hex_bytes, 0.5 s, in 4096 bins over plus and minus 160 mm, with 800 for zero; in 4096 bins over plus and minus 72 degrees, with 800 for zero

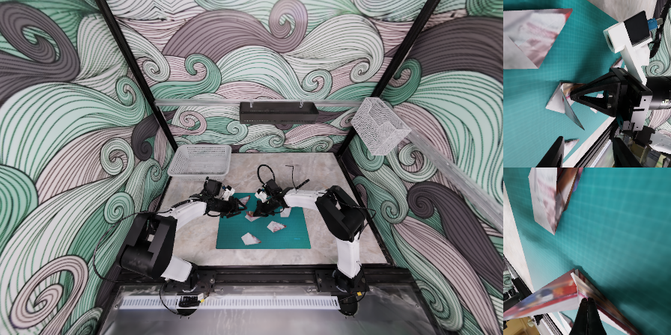R 18 782 338, -64 76 -10, 75 65 12, 0. L -47 710 330, 78 61 10, 61 -79 8, 45. Camera 800, 0 76 65, 100 0 0

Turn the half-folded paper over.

8007FD7FC800800800FFF7F66478617778017FB90C
